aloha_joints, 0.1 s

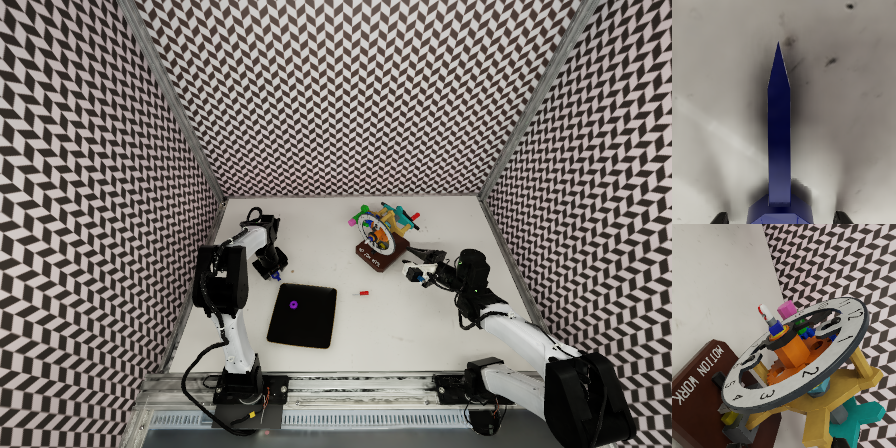R joints 10 64 25 23 -35 -67, 315 -147 187, 68 70 -24, 52 -23 82, 37. L joints -3 112 76 -52 0 -45, 355 289 17, 1 0 -100, 67 -75 1, 46. Camera -120 56 881, 63 1 -78, 0 -100 -2
[-0.045, 1.954, 1.318, -0.912, -0.008, -0.780, 0.50, 0.179, 1.112, 0.443, 0.395, -0.610, -1.176, 0.40]

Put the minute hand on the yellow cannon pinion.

[-0.045, 1.954, 1.318, -0.913, -0.008, -0.780, 0.45, 0.179, 1.112, 0.443, 0.395, -0.610, -1.176, 0.40]
